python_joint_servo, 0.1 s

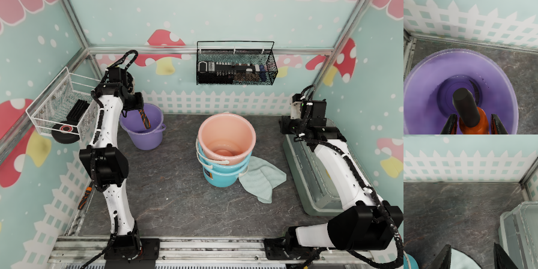R joints 0 79 78 -34 0 1, 415 -304 291, 81 -1 -58, 0 -100 1, 42. L joints 6 121 134 -64 8 -2, 533 338 267, 64 -7 -77, 6 -99 14, 29. Camera -128 59 848, 64 -2 -77, 0 -100 2
right.servo_j([-0.002, 1.388, 1.360, -0.598, -0.004, 0.012])
right.gripper.move(0.042)
left.servo_j([0.096, 2.109, 2.330, -1.115, 0.143, -0.043])
left.gripper.move(0.029)

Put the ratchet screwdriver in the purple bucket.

left.servo_j([0.099, 2.123, 2.222, -0.927, 0.108, -0.020])
left.gripper.move(0.000)
